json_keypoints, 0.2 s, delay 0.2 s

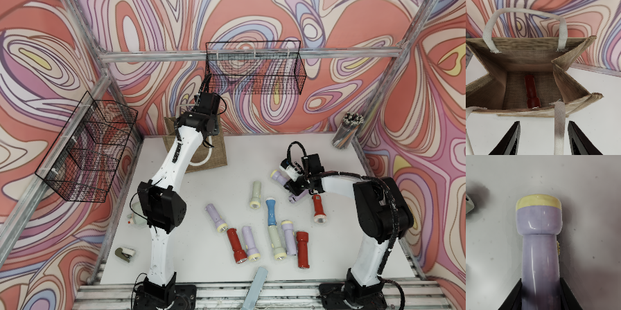R 421 -167 25, 42 37 -83, 66 -75 0, 36. L 536 190 270, 68 18 -71, 23 -97 -2, 52. Camera -94 65 882, 63 1 -78, -1 -100 -2
{"right": {"points": [370.7, -211.0, 124.0, 402.8, -145.7, 24.6, 439.8, -187.5, 24.7]}, "left": {"points": [454.2, 168.7, 355.3, 544.0, 155.3, 269.0, 527.2, 224.9, 270.5]}}

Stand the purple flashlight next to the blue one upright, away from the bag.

{"right": {"points": [370.0, -211.8, 153.4, 412.1, -162.4, 52.0, 425.5, -177.3, 52.3]}, "left": {"points": [454.2, 168.7, 355.3, 544.0, 154.8, 269.0, 527.1, 225.0, 270.4]}}
